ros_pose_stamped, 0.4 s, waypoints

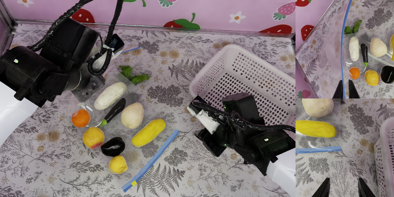R 273 -150 140, 44 38 -82, 75 -65 10, 41. L 336 144 293, 57 -11 -82, -65 -67 -36, 8. Camera -17 4 839, 48 0 -88, 5 -100 2
right_pose: {position: {x: 0.2730, y: -0.1504, z: 0.1397}, orientation: {x: -0.861, y: -0.409, z: -0.293, w: 0.079}}
right_gripper: {position: 0.0410}
left_pose: {position: {x: 0.3363, y: 0.1441, z: 0.2926}, orientation: {x: -0.865, y: 0.399, z: -0.294, w: 0.075}}
left_gripper: {position: 0.0079}

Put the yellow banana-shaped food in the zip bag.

right_gripper: {position: 0.0397}
left_pose: {position: {x: 0.2615, y: 0.0505, z: 0.1873}, orientation: {x: -0.779, y: 0.410, z: -0.358, w: 0.312}}
left_gripper: {position: 0.0000}
